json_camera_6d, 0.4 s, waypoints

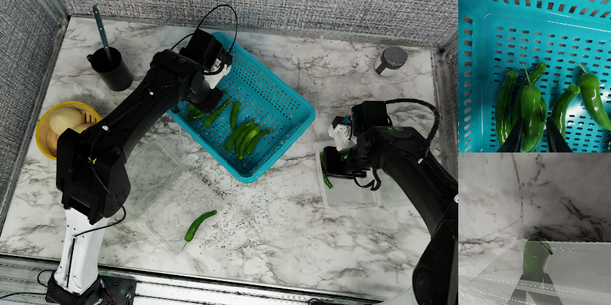R 248 43 757, -25 25 94, 97 12 23, 16. L -56 -140 788, 17 6 98, 79 58 -17, 25. Camera 756, 0 -29 -96
{"right": {"position": [0.248, 0.043, 0.757], "rotation": [0.052, -0.962, 0.268, 0.966, 0.117, 0.231], "gripper": 0.016}, "left": {"position": [-0.056, -0.140, 0.788], "rotation": [0.584, -0.810, -0.057, 0.793, 0.584, -0.174], "gripper": 0.025}}

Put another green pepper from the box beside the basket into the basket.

{"right": {"position": [0.248, 0.044, 0.756], "rotation": [0.052, -0.962, 0.266, 0.966, 0.116, 0.230], "gripper": 0.021}, "left": {"position": [-0.056, -0.140, 0.789], "rotation": [0.583, -0.810, -0.058, 0.794, 0.584, -0.173], "gripper": 0.026}}
